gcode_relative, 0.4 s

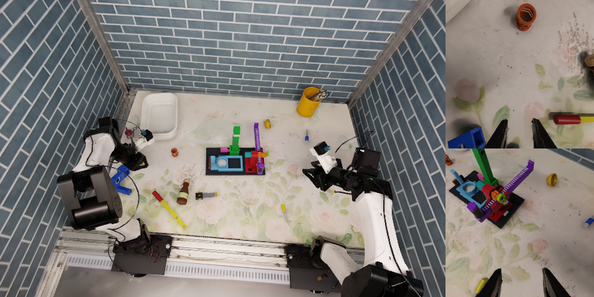R 267 -262 184, 55 49 -67, 66 -75 -1, 43. L 281 356 96, 17 -29 -94, -56 -81 15, 28. Camera -107 35 911, 51 2 -86, 7 -100 2

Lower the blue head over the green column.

T1 G91 G1 X0.0 Y0.0 Z0.0 A0.0 B0.0 C0.0 S42.7
T2 G91 G1 X-16.1 Y39.9 Z-4.2 A5.8 B3.7 C8.2 S34.8
